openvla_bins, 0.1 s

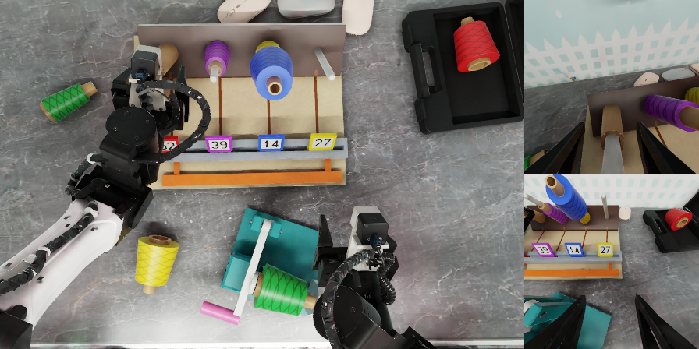R 128 75 591, -4 -75 66, 100 -1 4, 64. L -169 -170 632, 4 -90 44, 98 12 14, 67. Camera 719, 3 -10 -99

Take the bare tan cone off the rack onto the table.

128 128 128 128 128 128 178 128 127 128 128 128 128 186
